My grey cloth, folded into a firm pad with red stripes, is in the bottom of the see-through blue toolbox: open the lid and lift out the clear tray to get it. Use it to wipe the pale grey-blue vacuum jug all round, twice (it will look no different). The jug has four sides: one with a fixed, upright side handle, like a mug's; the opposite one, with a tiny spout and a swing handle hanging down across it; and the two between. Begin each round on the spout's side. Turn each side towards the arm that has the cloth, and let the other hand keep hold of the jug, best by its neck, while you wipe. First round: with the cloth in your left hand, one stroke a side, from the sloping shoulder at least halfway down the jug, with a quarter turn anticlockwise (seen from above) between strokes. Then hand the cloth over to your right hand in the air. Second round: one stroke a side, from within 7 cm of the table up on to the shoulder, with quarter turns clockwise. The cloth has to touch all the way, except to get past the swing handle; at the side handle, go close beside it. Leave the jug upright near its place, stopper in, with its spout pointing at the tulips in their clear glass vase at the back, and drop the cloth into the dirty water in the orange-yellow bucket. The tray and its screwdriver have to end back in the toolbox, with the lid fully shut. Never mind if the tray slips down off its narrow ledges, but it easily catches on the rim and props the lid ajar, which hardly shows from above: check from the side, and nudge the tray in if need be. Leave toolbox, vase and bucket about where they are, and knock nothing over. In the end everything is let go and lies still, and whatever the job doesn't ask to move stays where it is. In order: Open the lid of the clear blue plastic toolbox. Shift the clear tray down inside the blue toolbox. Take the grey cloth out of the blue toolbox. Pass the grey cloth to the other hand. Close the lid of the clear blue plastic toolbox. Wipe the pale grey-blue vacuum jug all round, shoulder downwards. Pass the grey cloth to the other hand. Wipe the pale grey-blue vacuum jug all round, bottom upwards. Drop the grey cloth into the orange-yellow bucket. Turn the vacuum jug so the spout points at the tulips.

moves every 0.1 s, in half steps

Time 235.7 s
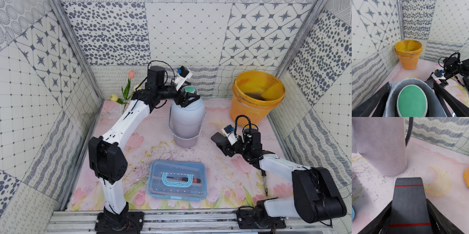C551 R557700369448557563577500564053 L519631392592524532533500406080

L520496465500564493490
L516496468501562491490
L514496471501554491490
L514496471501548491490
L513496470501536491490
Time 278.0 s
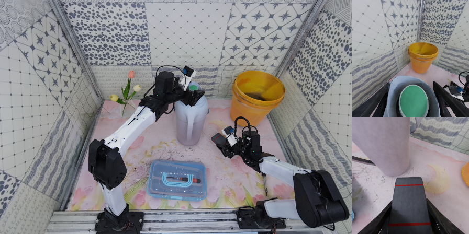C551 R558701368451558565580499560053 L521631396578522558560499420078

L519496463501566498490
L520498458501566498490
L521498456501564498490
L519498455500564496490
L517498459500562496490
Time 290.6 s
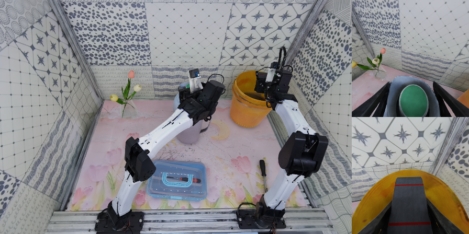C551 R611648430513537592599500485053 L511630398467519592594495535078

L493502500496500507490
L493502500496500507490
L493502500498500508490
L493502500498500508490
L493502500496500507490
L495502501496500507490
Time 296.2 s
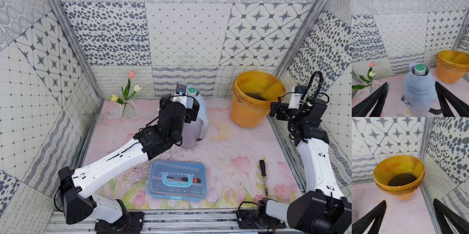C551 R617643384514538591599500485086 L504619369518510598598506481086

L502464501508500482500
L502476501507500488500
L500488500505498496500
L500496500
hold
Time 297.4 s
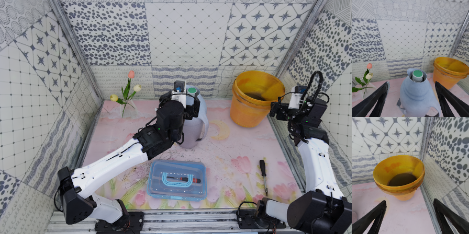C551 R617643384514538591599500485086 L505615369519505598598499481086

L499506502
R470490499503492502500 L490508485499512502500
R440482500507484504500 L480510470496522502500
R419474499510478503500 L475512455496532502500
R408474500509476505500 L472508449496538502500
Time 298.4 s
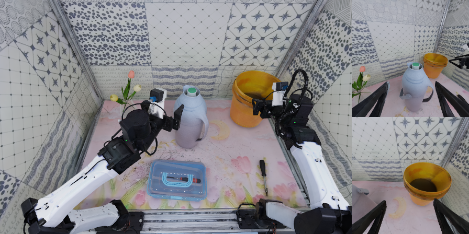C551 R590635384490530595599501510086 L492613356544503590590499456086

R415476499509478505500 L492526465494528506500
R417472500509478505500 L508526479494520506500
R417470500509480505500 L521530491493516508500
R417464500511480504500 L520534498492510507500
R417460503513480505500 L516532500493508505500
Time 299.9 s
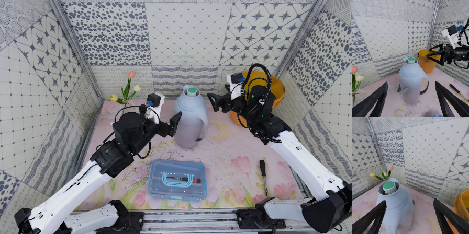C551 R537622383445514582583501556086 L492617353553507584584500446086

R422488510504484500500
R428496512503486499500
R433500512503488499500
R453502510500492500500
R460502509
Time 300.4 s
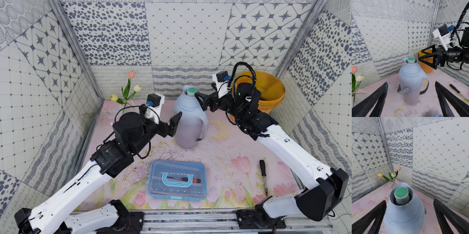C551 R525622384437514577578501563086 L492617353553507584584500446086

R465500508500496500500
R464500509
R468504511
R472504512501498498500
R473504510
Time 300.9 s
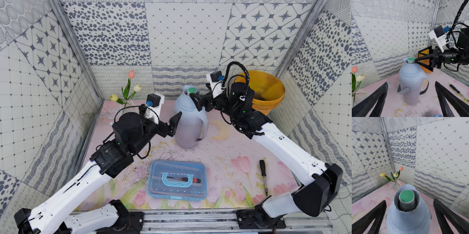C551 R520623384436515575576501565086 L492617352553507584584500446086

R476502509
R474502508500498500500
R479502509
R483500509
R487500506
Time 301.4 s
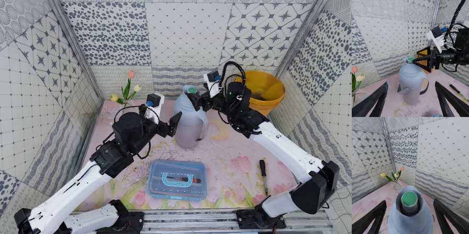C551 R518623384435515575575501566086 L492617352553507584584500446086

R489500507
R489500507
R489502507
R492504507
R495502504
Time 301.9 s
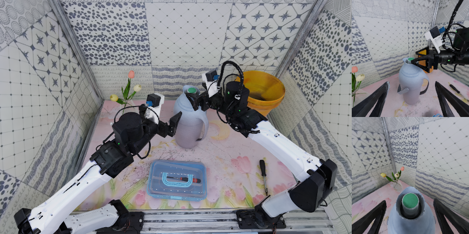C551 R517623385435515574575501566086 L492617352553507584584500446086

hold
hold
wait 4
R502520501496500495500
R502538504493498492500
R497548510492500491500
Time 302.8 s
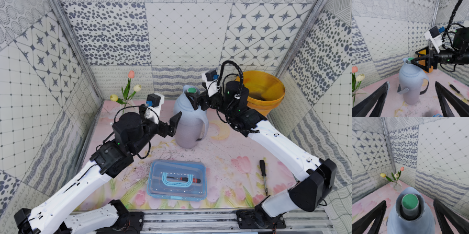C551 R517623385435515575575501566086 L492617352553507584584500446086

R491558516489500491500
R484556523491500492500
R483544525492500493500
R482528522496500495500
R484510519
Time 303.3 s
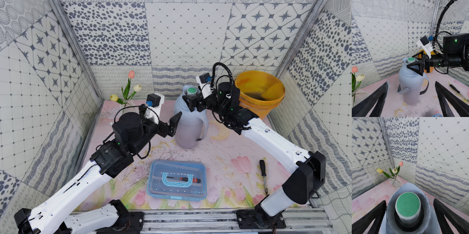C551 R513632390436521574576501566086 L492617352553507584584500446086

R487498514
R490496510
R490500510
R489502512
R490504513
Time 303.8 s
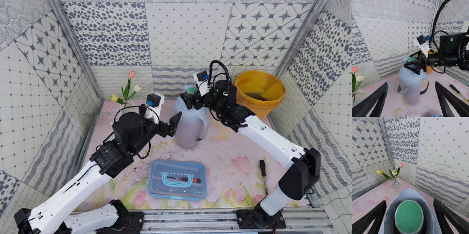C551 R511631392436521574575501566086 L492617352553507584584500446086

R495504509
R498504503
hold
hold
R500502500500500500478
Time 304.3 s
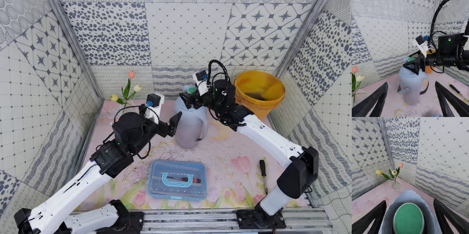C551 R510631393436521574575501566082 L492617352553507584584500446086

R500504500498500499478
R500504500498500499486
R502502501498500499486
R502504501498500499486
R495500497498494499490
R491496492497486498490
R483492490498474499490
R478490490498464499490
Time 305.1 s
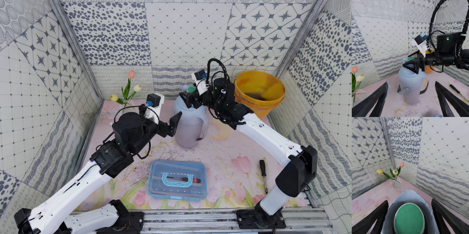C551 R509631393433522571573500569078 L492617352553507584584500446086

R470490487500452500490
R467490485499448502490
R467490485501446503490
R465492484501446503490
R468494484501450505490
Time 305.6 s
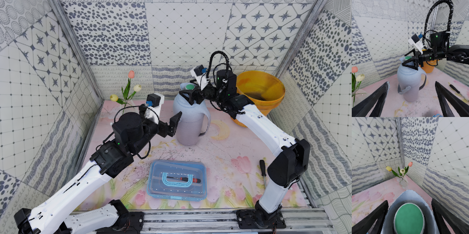C551 R507631397419524554556500583078 L492617352553507584584500446086

R471494483501454505490
R478498482501464505490
R482500483500472504490
R485504482500480504490
R487508483498484503490
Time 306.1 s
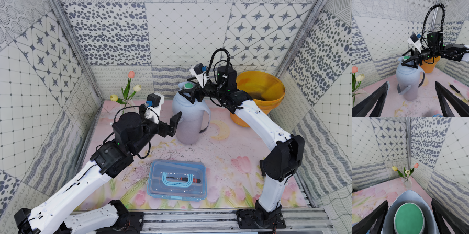C551 R506630397413522544545499589078 L492617352553507584584500446086

R487508483498486503490
R487508483498486503490
R486508485496488502490
R487508486496488502490
R487508486496488502490
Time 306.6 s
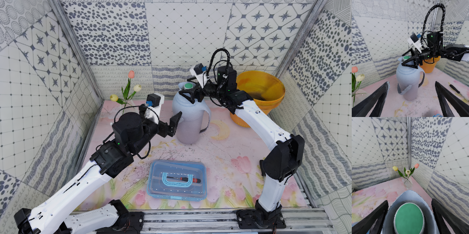C551 R506630397413522543544499590078 L492617352553507584584500446086

R487508486496488502490
R487508486496490502490
R489508487496492502490
R493508489495494501490
R494508490495496501490
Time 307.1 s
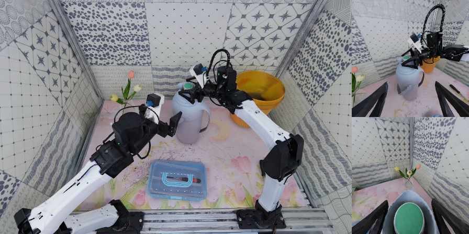C551 R505630397411521541541498591078 L492617352553507584584500446086

R493508492495496501490
R495508493493498500490
R497508494493498500490
R497508494493498500490
R497508494493498500490
R499508495493500500490
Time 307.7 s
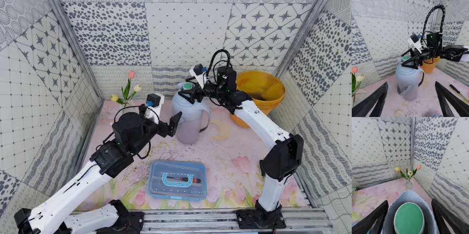C551 R504630396410520540540497592078 L492617352553507584584500446086

R499508495494500499490
R499508495494500499490
R499508495494500499490
R499508495494500499490
R499508495494500499490
R499508495494500499490
R499508495494500499490
R505510499494498499490
R511510502494498499490
R515510506
R520508509
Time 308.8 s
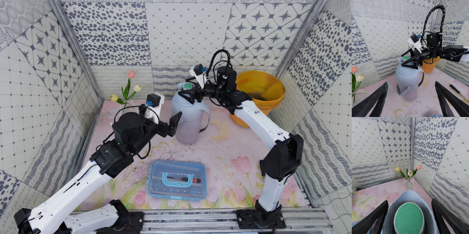C551 R505630396410519539540498592078 L492617352553507584584500446086

R524508514
R523508516
R522506518
R521504519
R519504518
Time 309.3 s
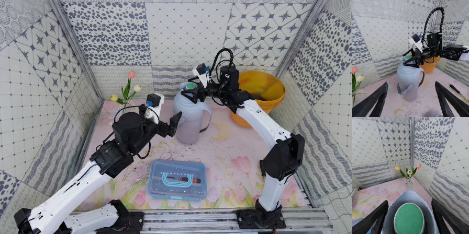C551 R507631397410520539540500592078 L492617352553507584584500446086

R515504518
R512504516
R510504515
R510504515
R510504515
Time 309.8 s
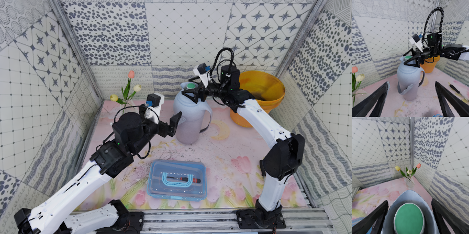C551 R508631398410520538539501592078 L492617352553507584584500446086

R508504514
R507504511
R504504509
R503504506504504498490
R505504507504504498490
R505504507504504498490
R503504506504504498490
R503504506504504498490
R503504506504504498490
R503504506
R503504506
R503504506
R503504506
R502500504
R502498501
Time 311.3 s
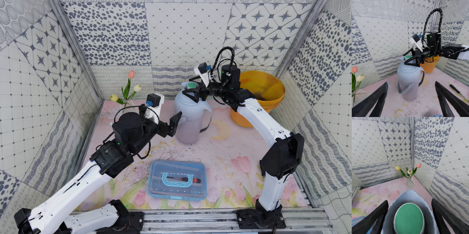C551 R509631398409520537538502593078 L492617352553507584584500446086

R500498500503502499514
R500500500501502498509
R500500500501502498508
R502480504509504501500
R502472504510502503500
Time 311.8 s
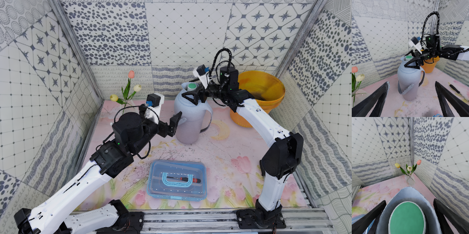C551 R509634398410524537539504592086 L492617352553507584584500446086

R502472504510502503500
R512470495510500503500
R521470487510498503500
R546466476510496503500
R569462461508494502500
R589456450505494503500
R596448447505496503500
R586444448507496504500
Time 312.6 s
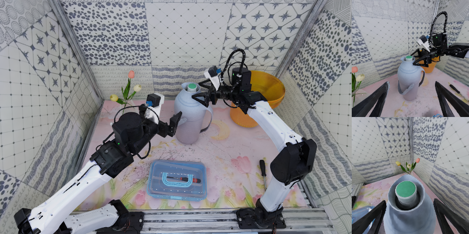C551 R521633394411525537540504592086 L492617352553507584584500446086

R581442448510494503500
R571448449510494503500
R565454452508494502500
R553460457507494504500
R544464461507494504500
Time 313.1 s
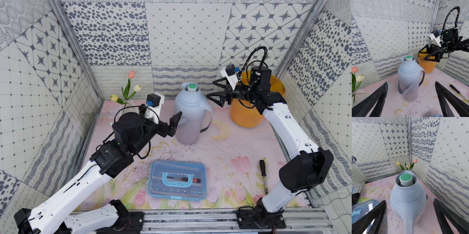C551 R534627389411524539541503591086 L492617352553507584584500446086

R535468463507494504500
R531468467508494502500
R525468468508496502500
R524466470508496502500
R523464469508496502500
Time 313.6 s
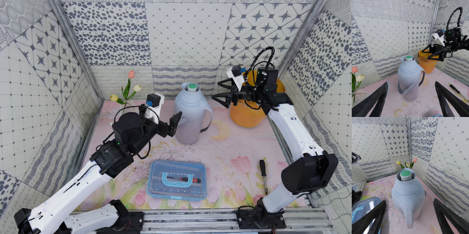C551 R539627388411524539541504591086 L492617352553507584584500446086

R524464470510496503500
R523464469510496503500
R519464472510496503500
R512468472510496503500
R508470475508496502500
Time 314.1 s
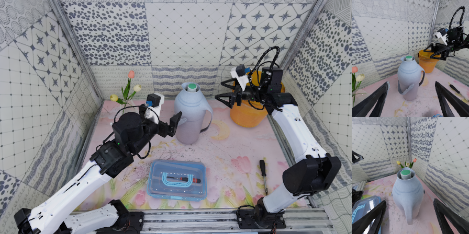C551 R542626386411524539541503591086 L492617352553507584584500446086

R506472478508496502500
R506470478508496502500
R506470478510496503500
R504470481510496503500
R504478486508496502500
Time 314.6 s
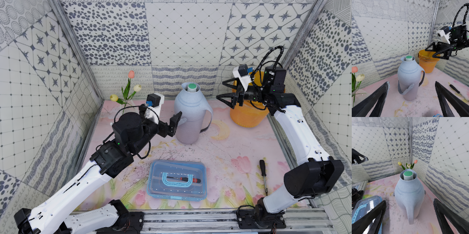C551 R543623384410522538540501592086 L492617352553507584584500446086

R500490496
hold
R500502507
R500502507
R500502507
R500502507
R499502506
R499502506
R500504504
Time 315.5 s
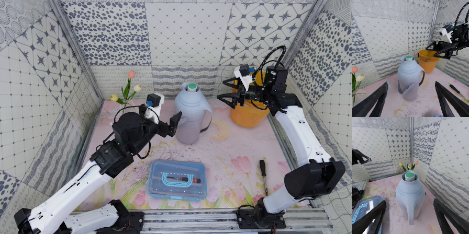C551 R543622383410521538539500592086 L492617352553507584584500446086

R500504504
hold
hold
hold
hold
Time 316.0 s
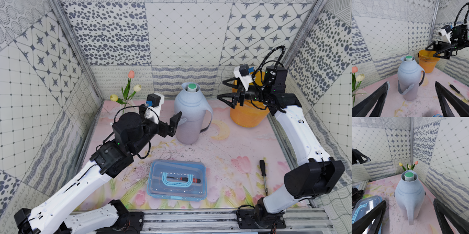C551 R543622384410521538539500592086 L492617352553507584584500446086

hold
hold
hold
hold
hold
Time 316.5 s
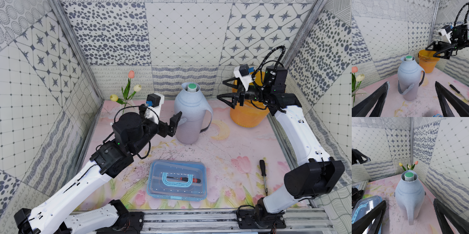C551 R543622384410521538539500592086 L492617352553507584584500446086

hold
hold
hold
hold
hold
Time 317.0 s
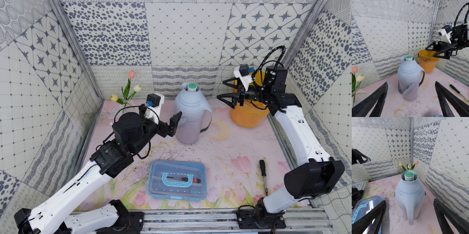C551 R543622384410521538539500592086 L492617352553507584584500446086

done
